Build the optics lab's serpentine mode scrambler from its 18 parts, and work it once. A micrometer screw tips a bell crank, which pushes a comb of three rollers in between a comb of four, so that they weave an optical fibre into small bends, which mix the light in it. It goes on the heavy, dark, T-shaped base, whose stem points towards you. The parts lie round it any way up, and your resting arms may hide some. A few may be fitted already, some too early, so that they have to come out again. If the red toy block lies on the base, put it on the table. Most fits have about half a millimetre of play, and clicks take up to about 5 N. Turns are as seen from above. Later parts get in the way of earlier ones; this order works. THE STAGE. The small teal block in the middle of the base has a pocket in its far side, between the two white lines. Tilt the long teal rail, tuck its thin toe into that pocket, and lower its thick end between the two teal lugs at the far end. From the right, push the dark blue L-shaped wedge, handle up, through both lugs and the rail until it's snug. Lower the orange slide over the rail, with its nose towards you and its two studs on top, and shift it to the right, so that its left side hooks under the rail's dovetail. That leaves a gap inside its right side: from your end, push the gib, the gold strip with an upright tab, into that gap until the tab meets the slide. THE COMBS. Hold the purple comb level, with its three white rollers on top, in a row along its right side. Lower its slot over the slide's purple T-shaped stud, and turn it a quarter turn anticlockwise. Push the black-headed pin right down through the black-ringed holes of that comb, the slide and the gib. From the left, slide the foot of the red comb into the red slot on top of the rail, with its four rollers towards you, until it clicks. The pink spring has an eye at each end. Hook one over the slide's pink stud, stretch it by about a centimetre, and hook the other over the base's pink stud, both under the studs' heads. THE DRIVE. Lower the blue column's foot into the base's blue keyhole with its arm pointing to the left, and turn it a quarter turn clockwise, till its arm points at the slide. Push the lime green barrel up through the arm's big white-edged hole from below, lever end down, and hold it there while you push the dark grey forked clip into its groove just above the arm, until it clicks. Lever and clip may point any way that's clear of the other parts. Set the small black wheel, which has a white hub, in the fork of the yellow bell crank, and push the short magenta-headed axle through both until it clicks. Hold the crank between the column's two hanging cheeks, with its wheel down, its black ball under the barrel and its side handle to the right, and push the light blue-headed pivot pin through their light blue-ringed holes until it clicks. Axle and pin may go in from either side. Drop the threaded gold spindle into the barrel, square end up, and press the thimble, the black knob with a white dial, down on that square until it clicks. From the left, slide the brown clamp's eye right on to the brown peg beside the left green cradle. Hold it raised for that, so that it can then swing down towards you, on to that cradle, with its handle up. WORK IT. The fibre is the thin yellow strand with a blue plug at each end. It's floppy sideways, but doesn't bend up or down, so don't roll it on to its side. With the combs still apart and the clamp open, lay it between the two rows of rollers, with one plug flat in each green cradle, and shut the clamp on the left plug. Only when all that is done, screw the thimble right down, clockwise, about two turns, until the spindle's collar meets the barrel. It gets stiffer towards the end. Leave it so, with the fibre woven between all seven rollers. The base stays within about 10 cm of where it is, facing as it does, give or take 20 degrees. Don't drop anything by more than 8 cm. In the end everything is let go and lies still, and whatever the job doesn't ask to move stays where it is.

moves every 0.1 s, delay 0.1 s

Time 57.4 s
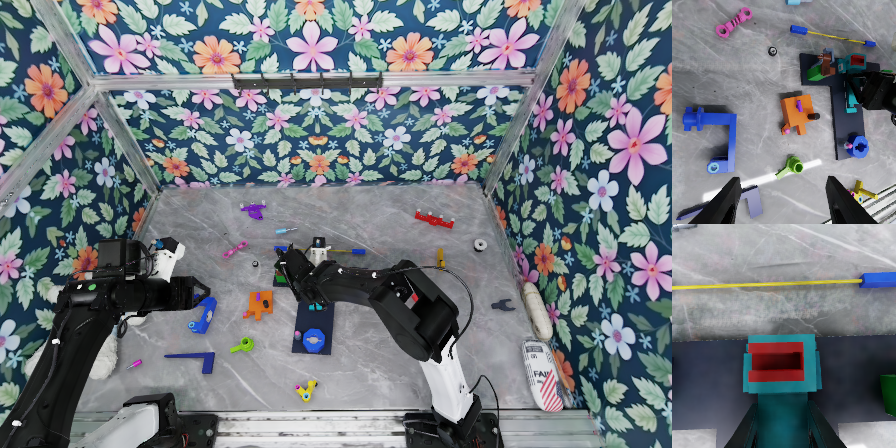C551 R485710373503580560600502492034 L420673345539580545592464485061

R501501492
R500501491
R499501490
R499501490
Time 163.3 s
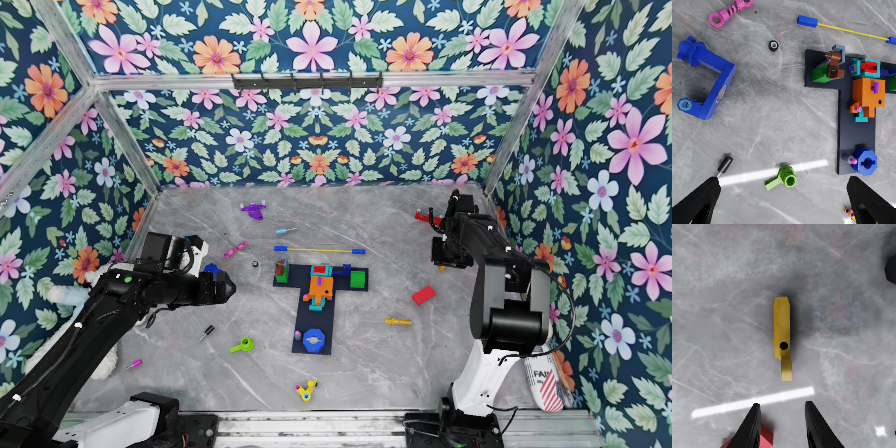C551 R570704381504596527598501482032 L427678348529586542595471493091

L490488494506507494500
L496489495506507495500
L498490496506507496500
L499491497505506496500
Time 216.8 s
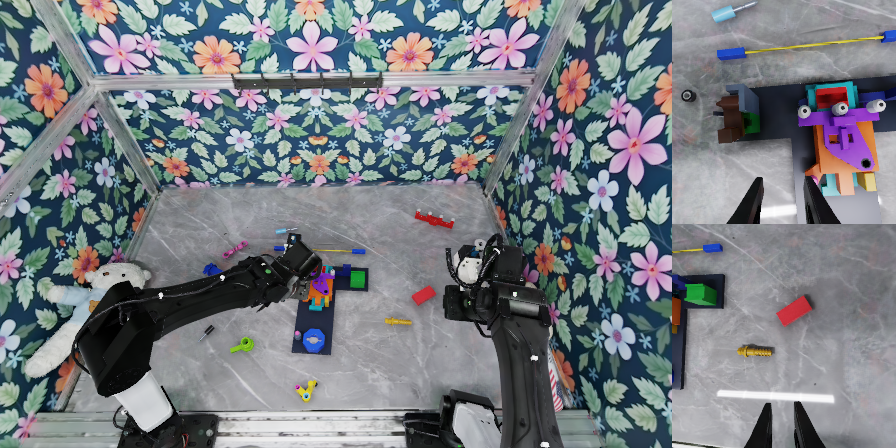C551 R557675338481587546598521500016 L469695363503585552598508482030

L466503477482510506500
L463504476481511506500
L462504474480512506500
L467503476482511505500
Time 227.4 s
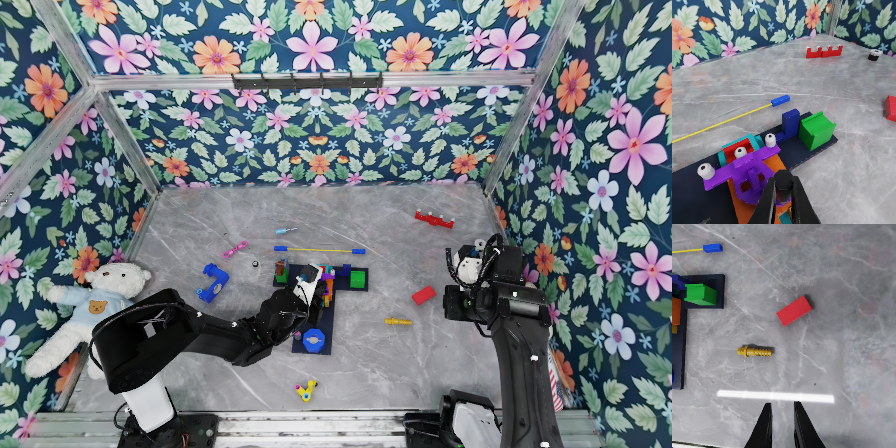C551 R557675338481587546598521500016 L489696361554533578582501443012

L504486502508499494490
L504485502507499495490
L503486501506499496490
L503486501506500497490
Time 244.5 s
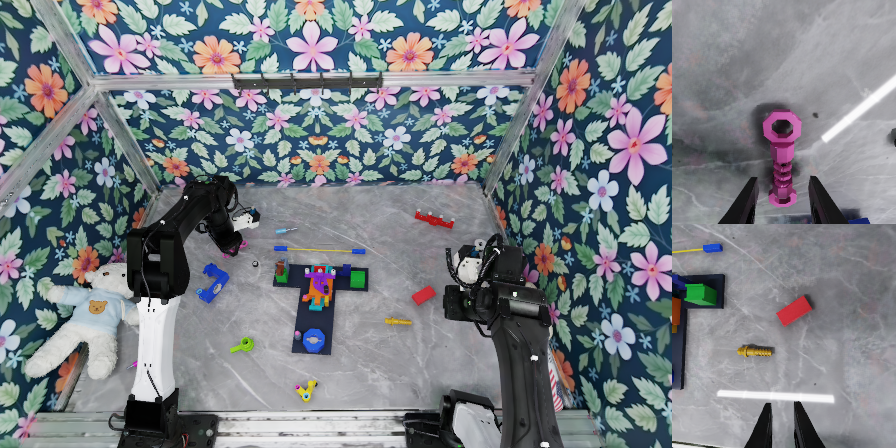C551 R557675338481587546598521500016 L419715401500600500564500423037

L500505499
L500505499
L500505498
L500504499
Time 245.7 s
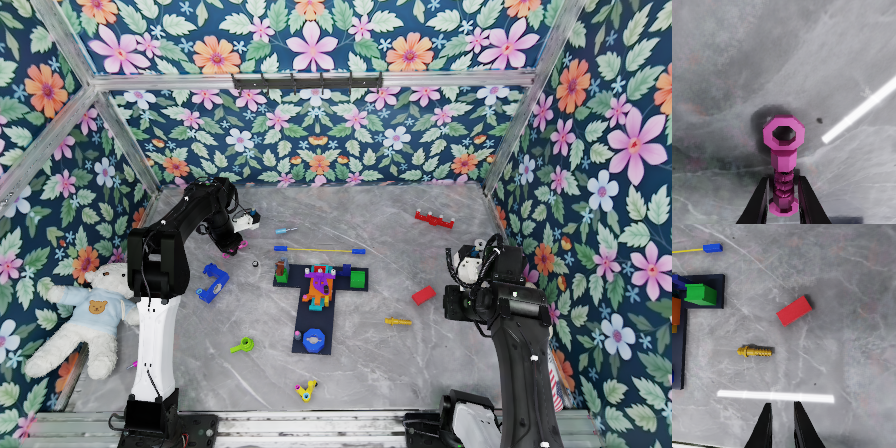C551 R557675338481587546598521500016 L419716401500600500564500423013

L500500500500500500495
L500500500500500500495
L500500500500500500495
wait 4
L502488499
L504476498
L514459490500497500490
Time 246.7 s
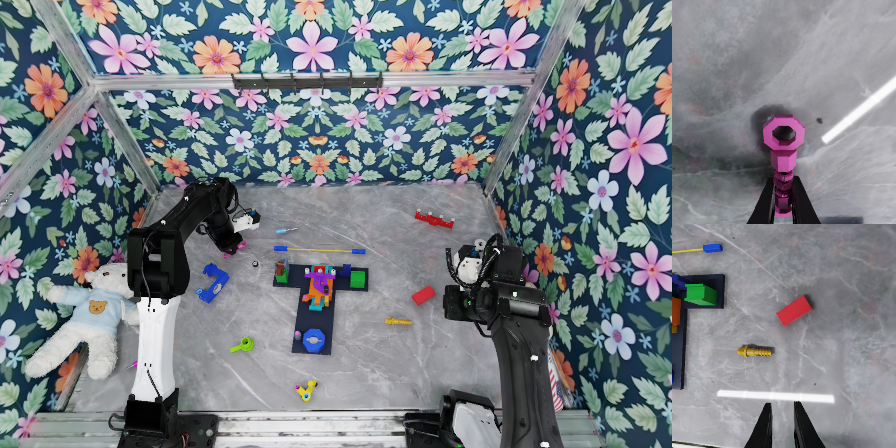C551 R557675338481587546598521500016 L419716401500600499564499423013

L524445482501493500490
L534437470501489500490
L545429464503486500490
L533443471503489500490
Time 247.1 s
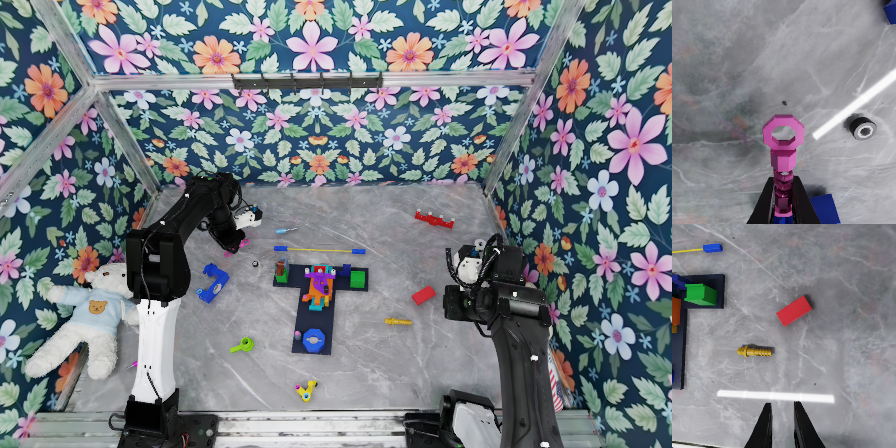C551 R557675338481587546598521500016 L427704395500600498570498428013

L527456473503488500490
L523469473501487501490
L523471469500485501490
L520471477502488501490
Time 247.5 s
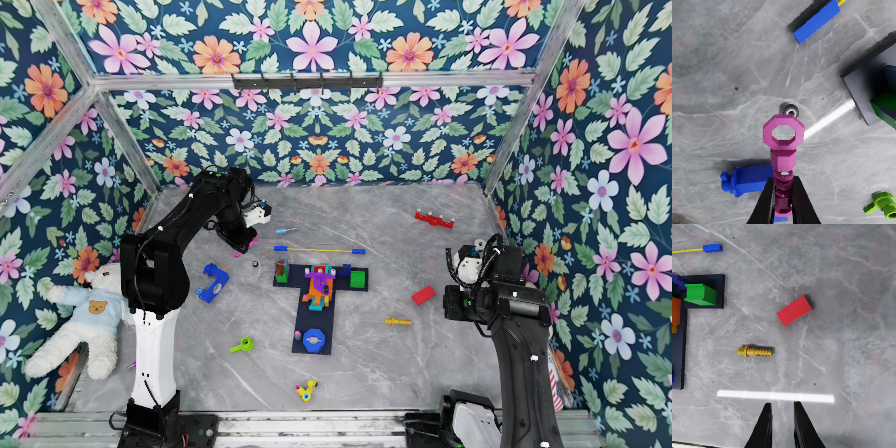C551 R557675338481587546598521500016 L435696387500600497577498436013

L525469476504489500490
L526470474504487500490
L529472469503486501490
L522474477504488500490
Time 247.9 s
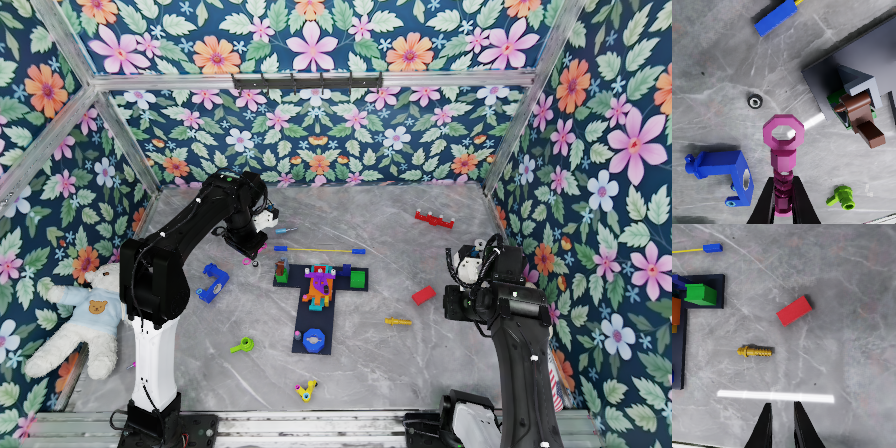C551 R557675338481587546598521500016 L444692379500600497583498444013

L524478476504488500490
L524482473504486501490
L528484470504484501490
L523484479505487500490
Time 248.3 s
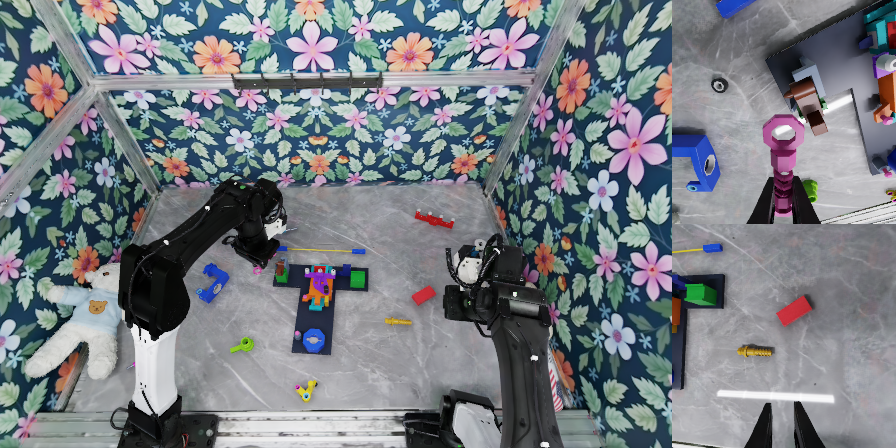C551 R557675338481587546598521500016 L452691370499600496588499453013

L525487481506487500490
L525492480507486499490
L528495476506485500490
L523492482506488499490
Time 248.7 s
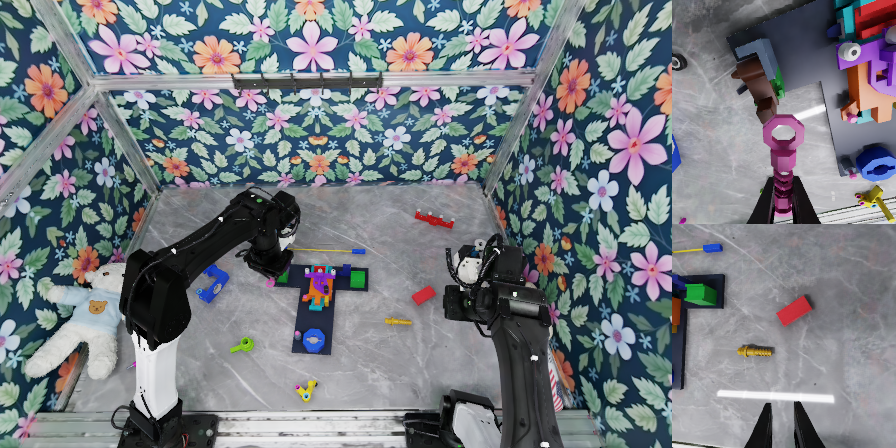C551 R557675338481587546598521500016 L460693361498600495593500462013

L525495484507488498490
L524499483507487498490
L524503481507486499490
L522499486507489498490
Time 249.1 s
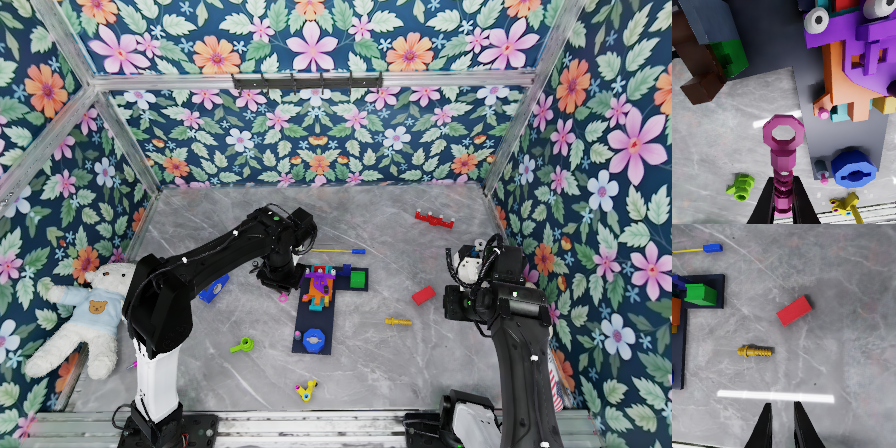C551 R557675338481587546598521500016 L468697354497600495596501471013

L519500491507491498490
L514500496507491498490
L511501498507492498490
L511501498506494498490
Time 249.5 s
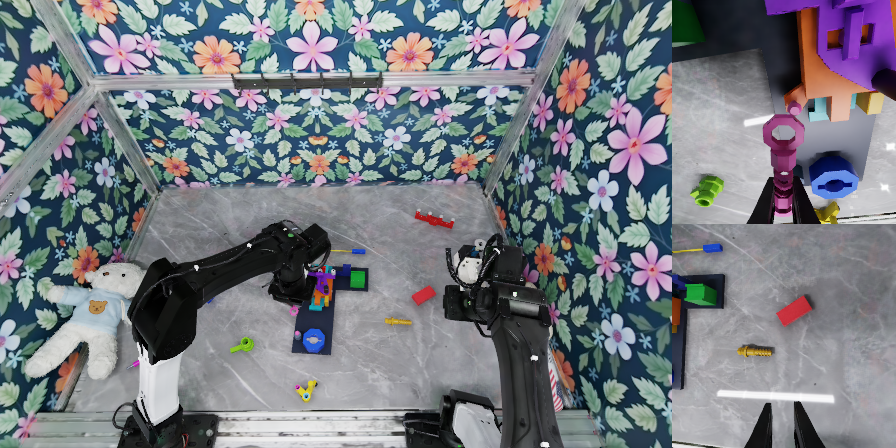C551 R557675338481587546598521500016 L472702350498600496598501479013

L510498498506496499490
L507498501506497499490
L504499502505498499490
L501501503505498500490
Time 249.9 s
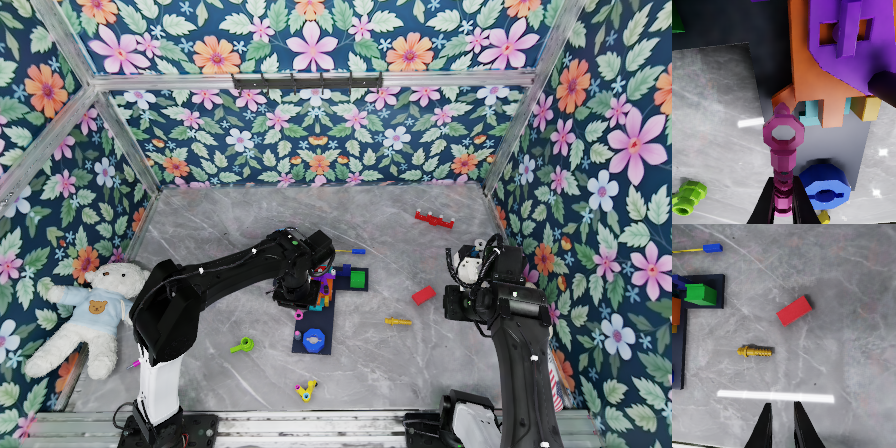C551 R557675338481587546598521500016 L475704348499600497598500482013

L501501503505499500490
L502501503505499500490
L502500503504500500490
L502498504504500500490
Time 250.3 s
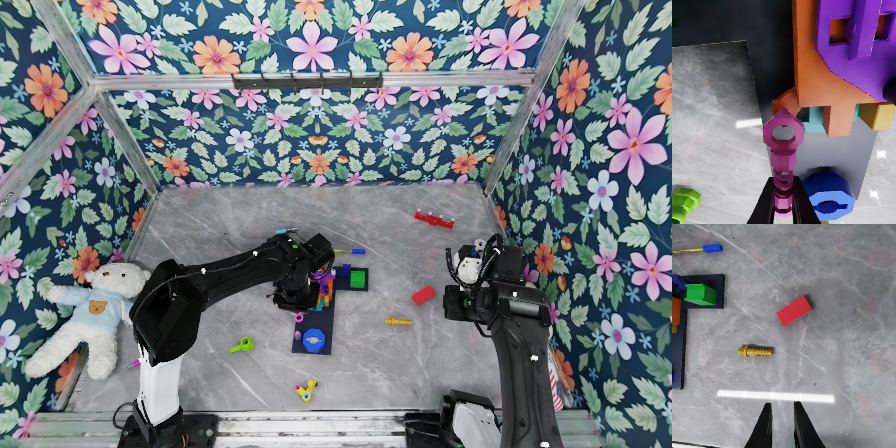C551 R557675338481587546598521500016 L475706348500600498598500483013

L501496503504500500490
L500496502504500501490
L500496501503500501490
L500495502503500501490
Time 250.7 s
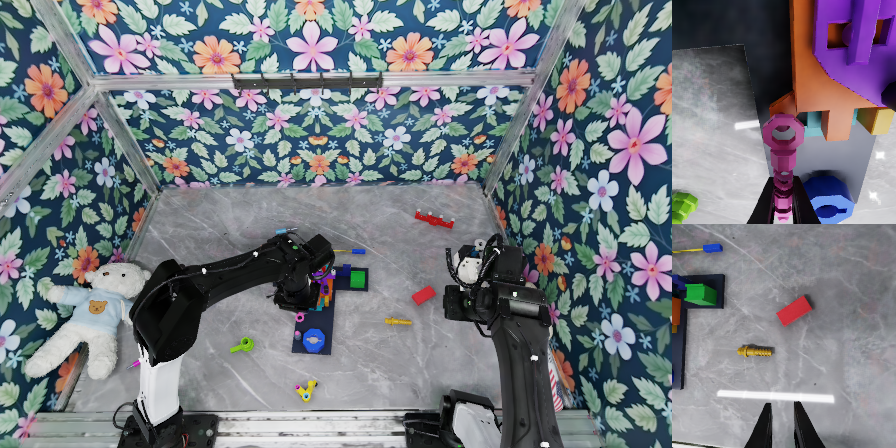C551 R557675338481587546598521500016 L475707349500600498598499483013

L500495502504500501490
L500495502503500501490
L500495502503500501490
L500495502
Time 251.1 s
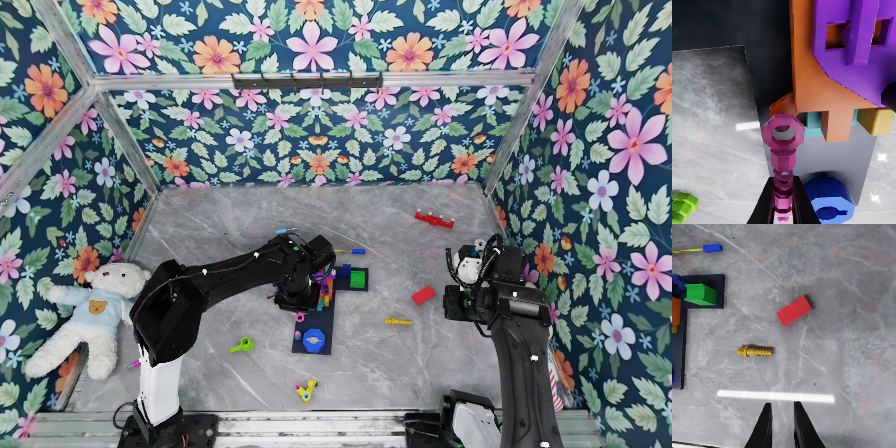C551 R557675338481587546598521500016 L475707349499600500598501483013

L500495502
L501495501
L501495501
L501495500
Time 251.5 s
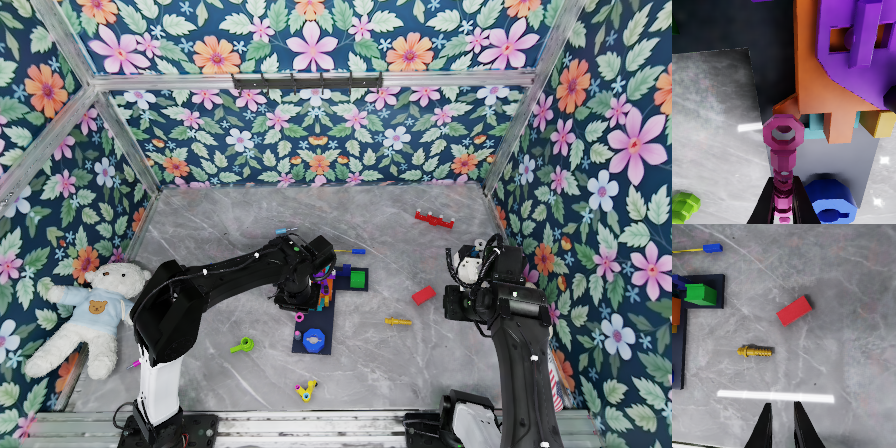C551 R557675338481587546598521500016 L475707349498600501599502483013

L501496500
L501498500
hold
L500502500
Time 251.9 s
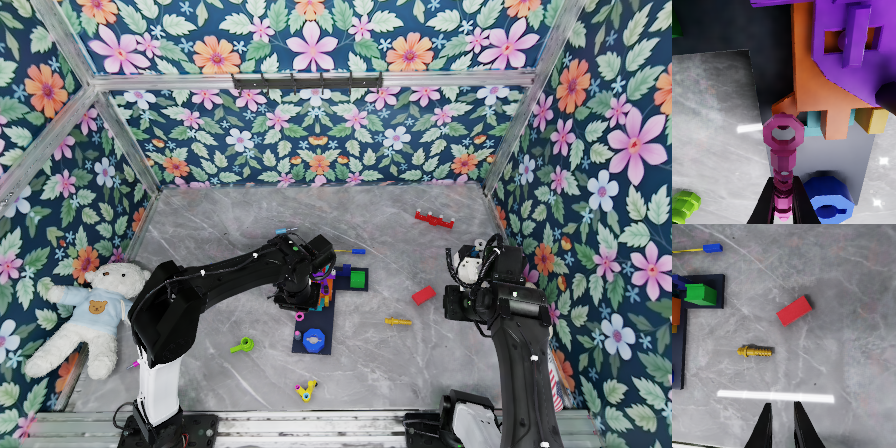C551 R557675338481587546598521500016 L475706349499600502599501483013

L500502500
L500503500
L500503500
L500504500500501499490
L500505499
L500505499
L499506499
L499506499
L499506499
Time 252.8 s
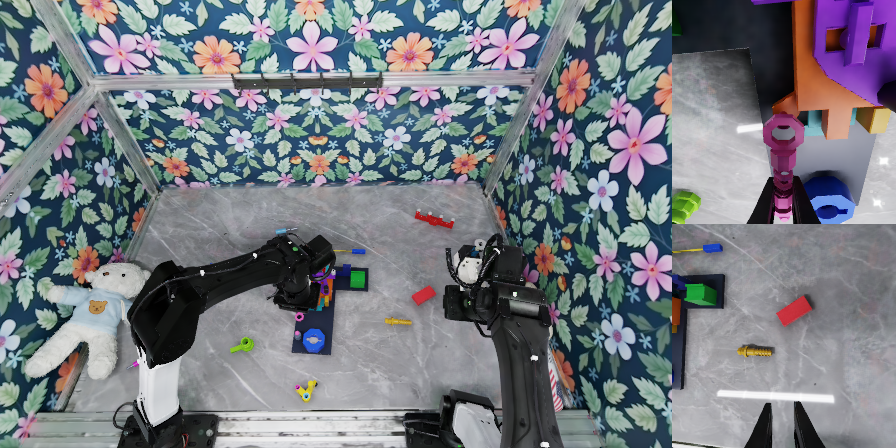C551 R557675338481587546598521500016 L475706349499600502599501483013

L499505499
L499505499
L499505499
L499507498
L499508498
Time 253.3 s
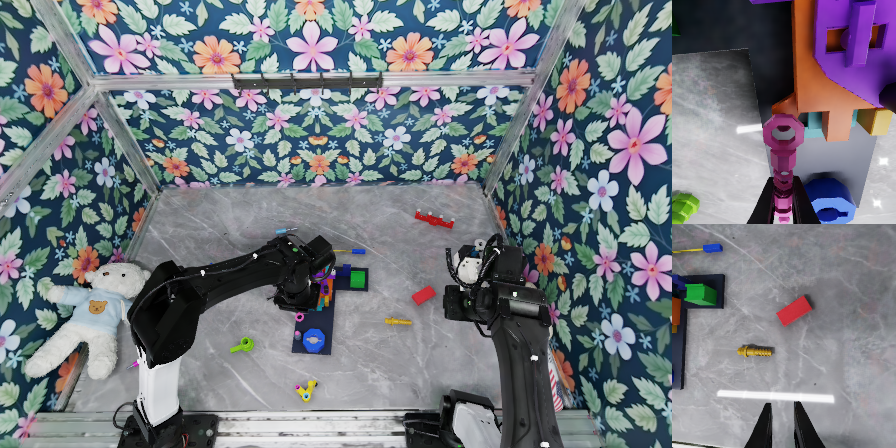C551 R557675338481587546598521500016 L475707349499600502599501483013

L499509499
L500509500
L500507500
L501505500
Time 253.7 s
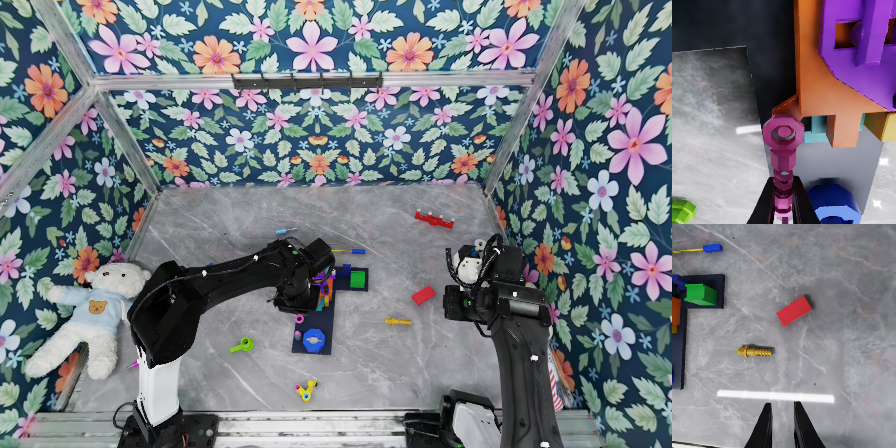C551 R557675338481587546598521500016 L475709349500600502599501483013

L500504499
L500504499
L499504499
L499504499
L499503499
L500503498
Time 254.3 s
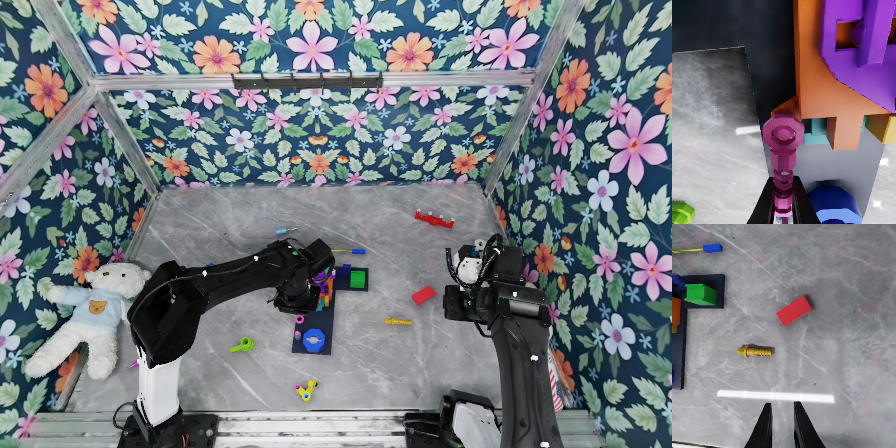C551 R557675338481587546598521500016 L475709349500600502598500482013

L500503498
L500503499
L500502499
hold
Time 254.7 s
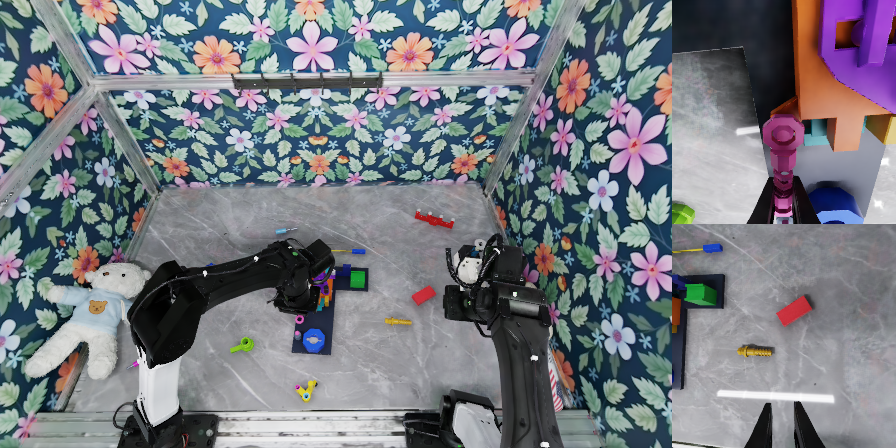C551 R557675338481587546598521500016 L475709349500600502598500482013

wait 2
L500499500
L500497500
L501495500
L501492500
L501490500
L501488501
L501487501
L501487501
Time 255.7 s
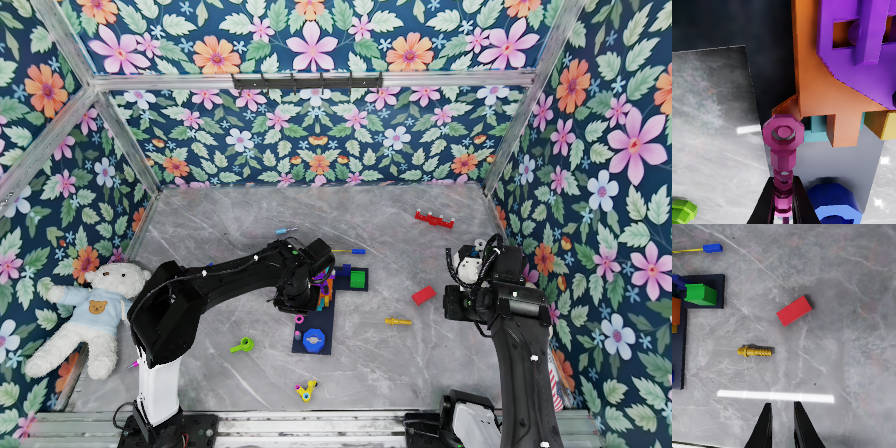C551 R557675338481587546598521500016 L475708348500600501598501482013

L501486501
L501485501
L501486502
L500488504
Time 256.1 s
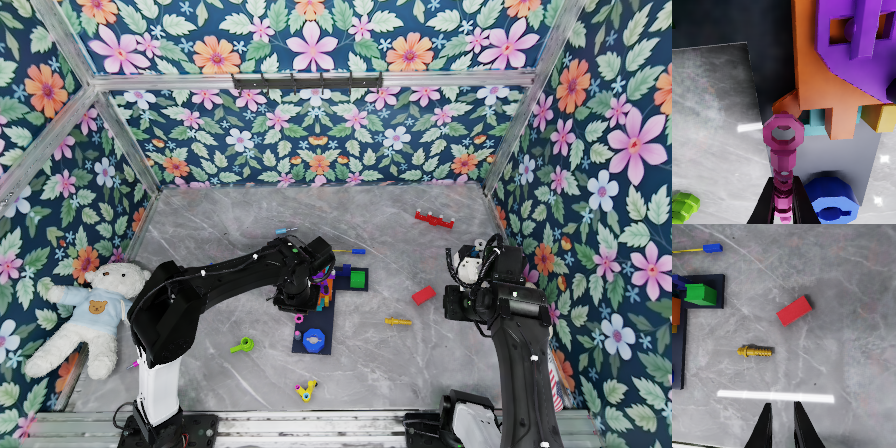C551 R557675338481587546598521500016 L474707348499600501598501482013

L501491504
L501493503
L502495502
L502497503
L502496503
L502496502
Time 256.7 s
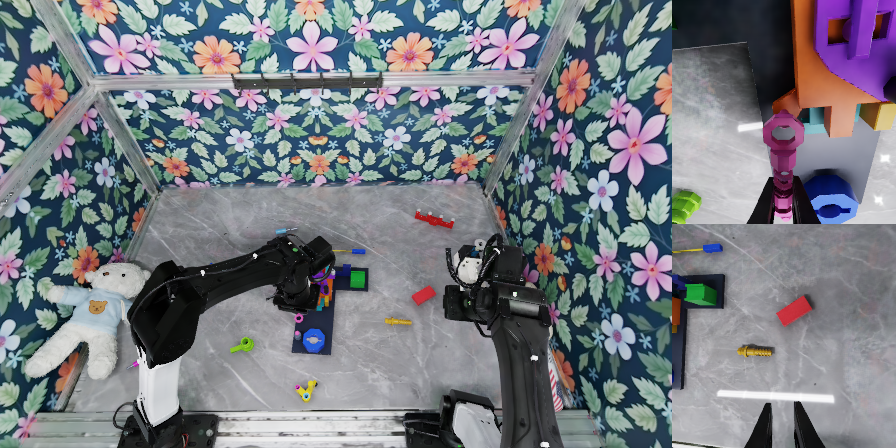C551 R557675338481587546598521500016 L474706348499600501598501482013

L502496502
L502496502
L502496502
L502497502
L502497502
L501497502
L501497502
L501497501
L501497501
L501497501
L501497501
L501497501
L501497501
L500498501
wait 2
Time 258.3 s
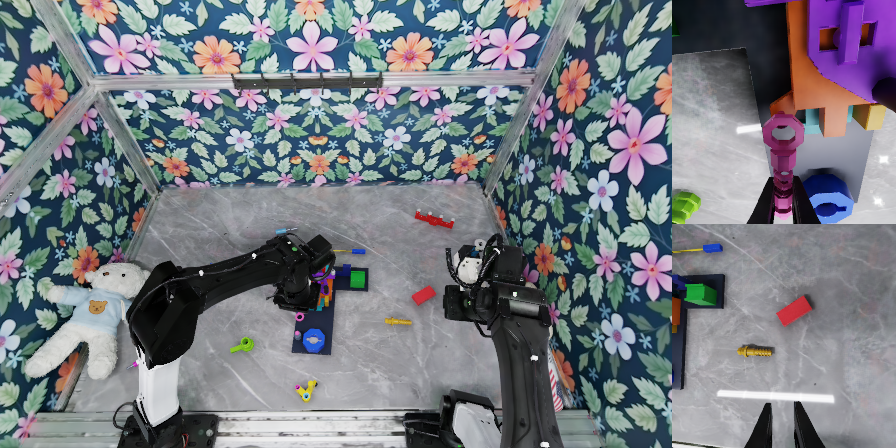C551 R557675338481587546598521500016 L475705349500600502598500482013

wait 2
L500503499499499502490
L500506498
L499506498
L497508498499499503490
L497509498499499503490
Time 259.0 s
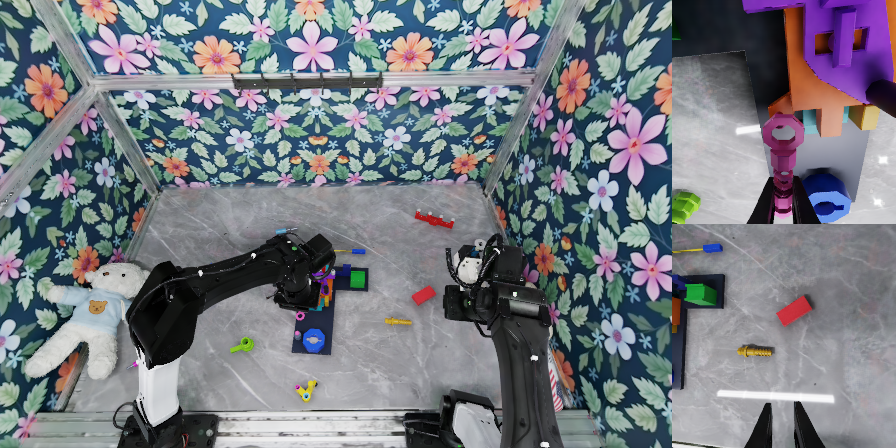C551 R557675338481587546598521500016 L475705349501600502598500482013

L497509498499499503490
L497510498499499503490
L497511498499499503490
L497511498498499503490
L496512497498499503490
L496512497498499503490
L496513497498499503490
L496513497498499503490
L495514497498499503490
L495514496498499503490
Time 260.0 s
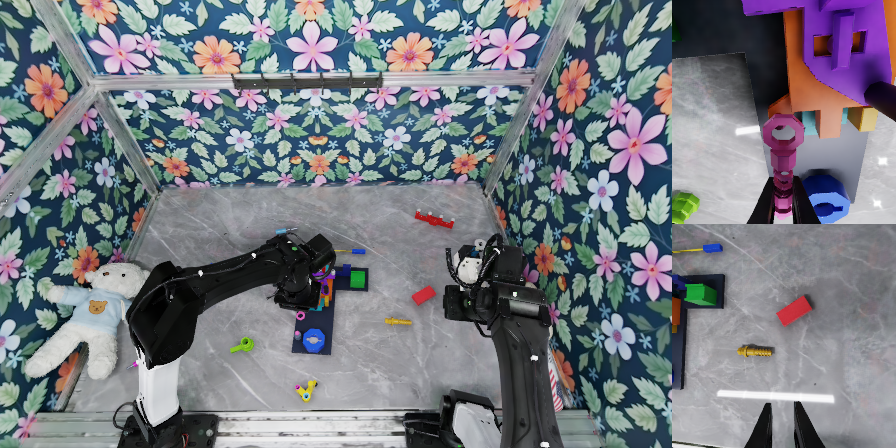C551 R557675338481587546598521500016 L476705349501600503598500482013

L495513496497499504490
L495512496497499504490
L496512497498499503490
L496513497498500503490
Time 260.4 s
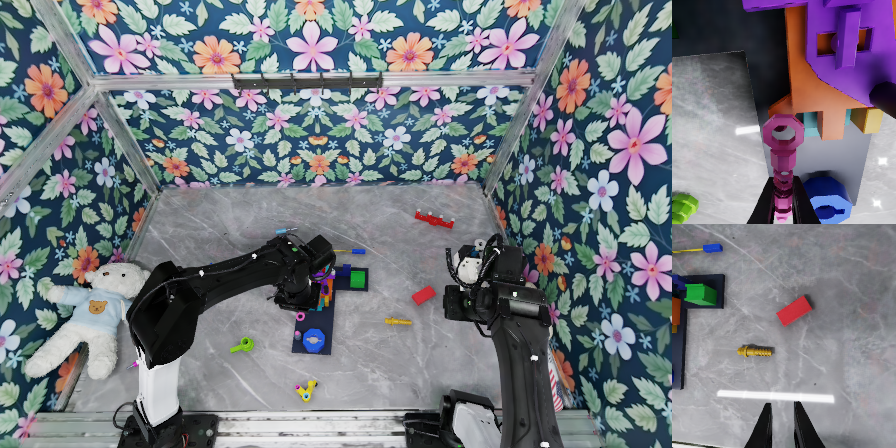C551 R557675338481587546598521500016 L475706349500600502598500482013

L497513497498500503490
L498511498
L498509498
L499507498
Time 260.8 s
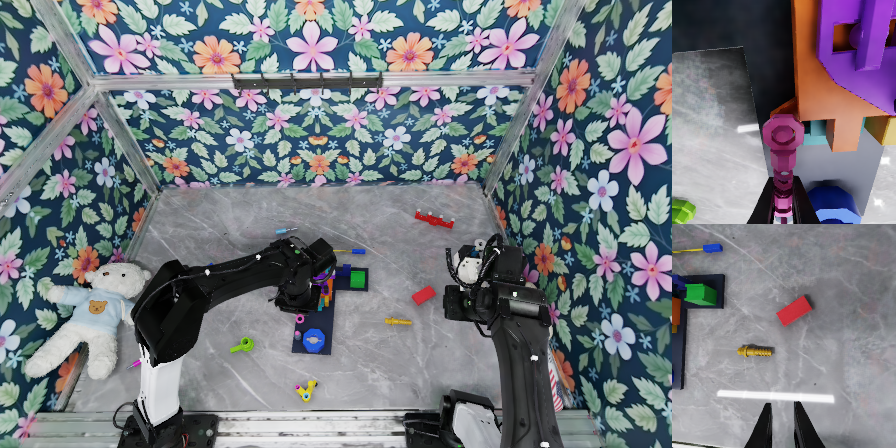C551 R557675338481587546598521500016 L475709349498600501598502483013

L499505499
L499504499
L499503499
L499503499
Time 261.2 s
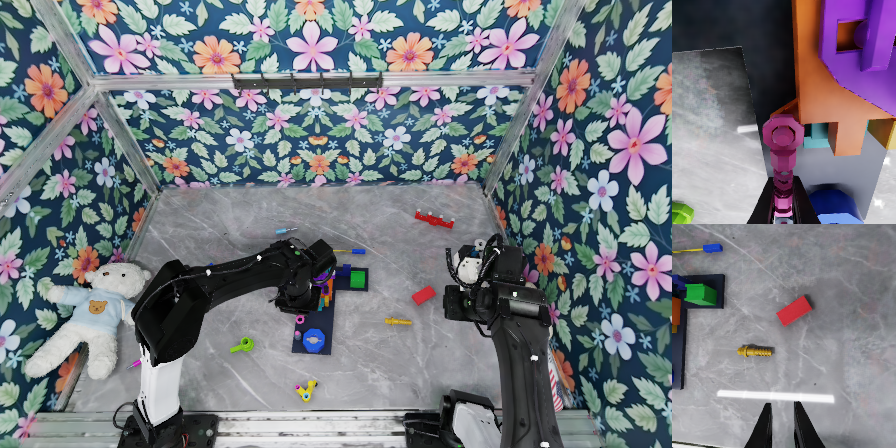C551 R557675338481587546598521500016 L475710349499600501598502483013

L499503499
L499503499
L499502499
hold
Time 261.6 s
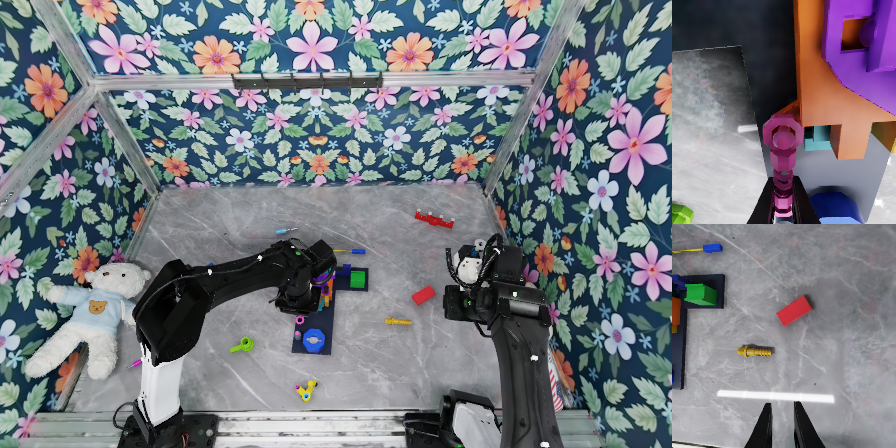C551 R557675338481587546598521500016 L475710349498600501598502483013

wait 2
L500501498
L500501496
L500501495
L500501494500499499490
L500499493496499499490
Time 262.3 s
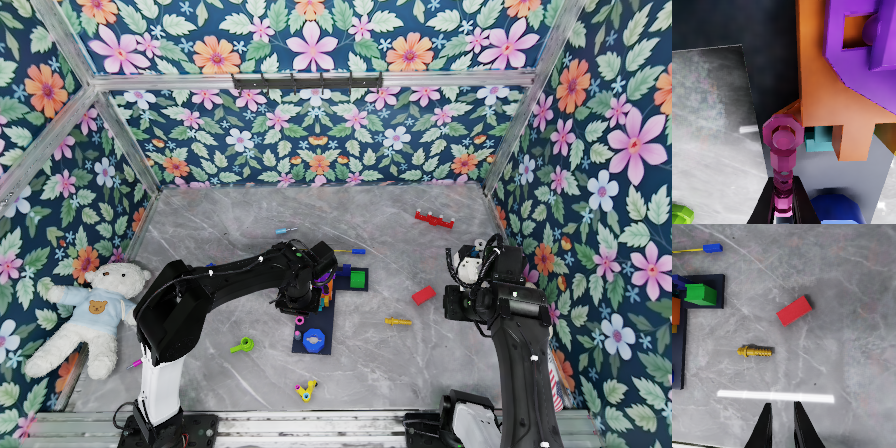C551 R557675338481587546598521500016 L475711349497600502598504483013

L499498493492499500490
L498496492488499500490
L499496490486500501490
L499495489485500501490
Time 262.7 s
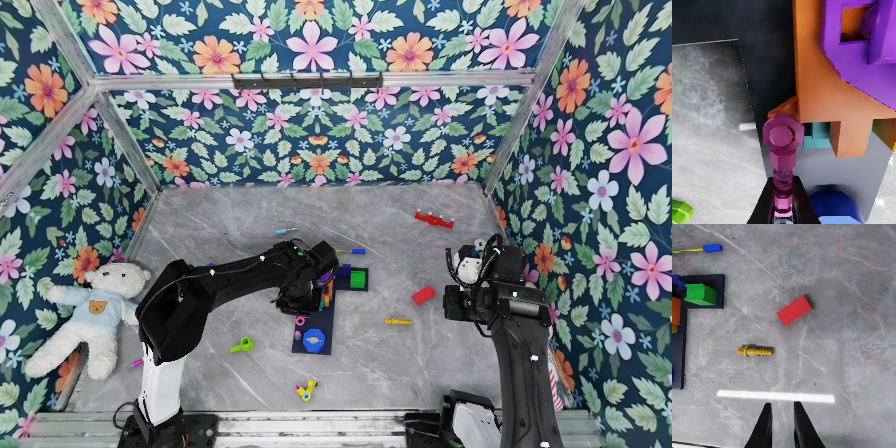C551 R557675338481587546598521500016 L475710348496600498599503483013

L498495488484501501490
L497496484487502500490
L497497481489502500490
L497498481491502499490
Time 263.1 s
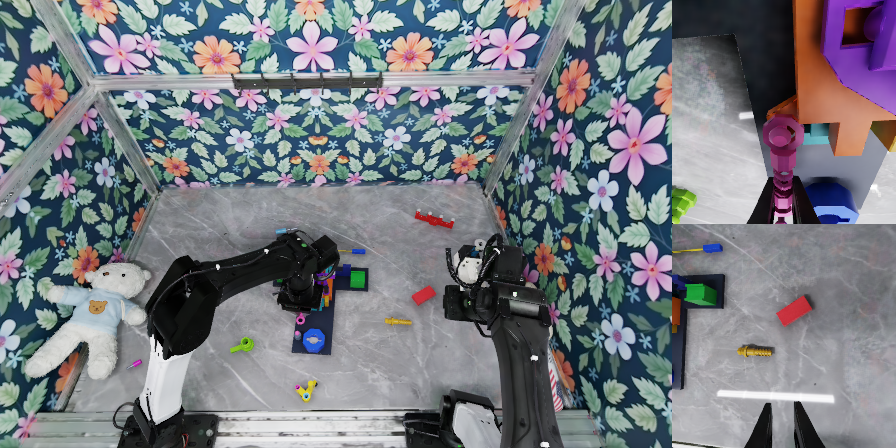C551 R557675338481587546598521500016 L475709348495600492599504483013

L496497479491501500490
L495497477491501500490
L495497475491501500490
L494496473491501500490
L494496472491501500490
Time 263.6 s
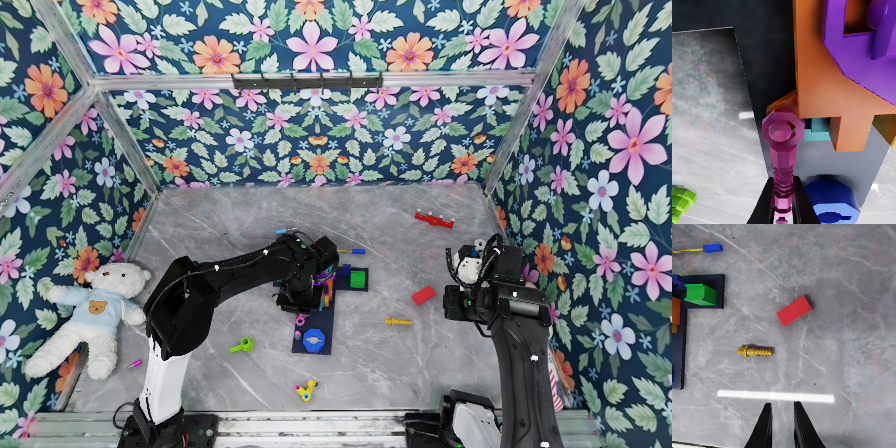C551 R557675338481587546598521500016 L475709347495600492598503483013

L495496473492501500490
L495496476491500500490
L496496479492500500490
L496496481492500500490
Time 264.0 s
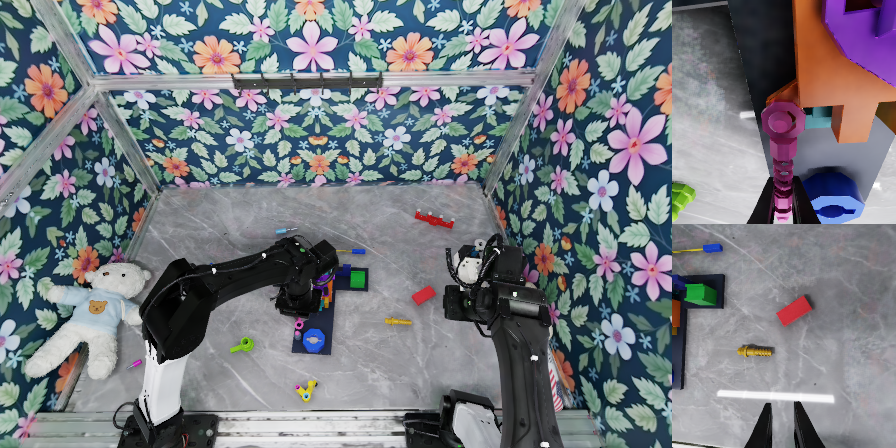C551 R557675338481587546598521500016 L475709345495600491598503482013

L496496481492500500490
L496496481492500500490
L496496483492500500490
L496497486493500501490
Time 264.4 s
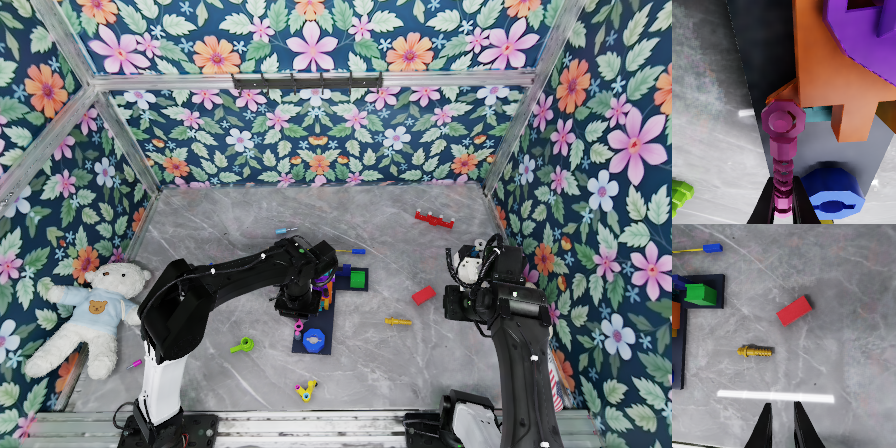C551 R557675338481587546598521500016 L474709343496599490598502482013

L496497487494500501490
L497497488494500501490
L497497488494500501490
L496497488494500501490
